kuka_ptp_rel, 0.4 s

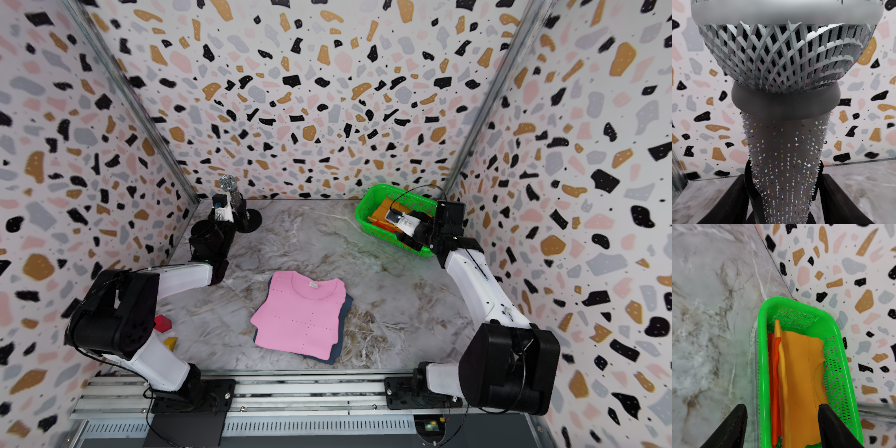R joints -7 82 63 -20 -26 -63, 414 -281 228, 75 34 -57, 66 -48 58, 47. L joints -8 100 46 58 -4 6, 497 253 246, 100 -5 8, -4 -100 -9, 50. Camera -56 -59 798, 64 -2 -77, -1 -100 1

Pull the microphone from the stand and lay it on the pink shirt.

R: PTP_REL {A1 4.05, A2 5.79, A3 0.65, A4 11.40, A5 -6.40, A6 9.00}
R: GRIP(69.7)
L: PTP_REL {A1 -2.98, A2 -0.72, A3 -1.23, A4 0.53, A5 7.93, A6 -0.94}
L: GRIP(8.1)
